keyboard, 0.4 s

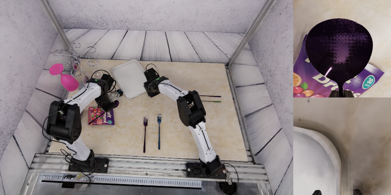R 13 903 594, -24 88 40, 44 47 -76, 33. L -224 849 424, -1 100 -1, 69 0 -72, 4. Camera 927, 0 86 51, 100 0 0

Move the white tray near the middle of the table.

R> f11 x33 L> x4
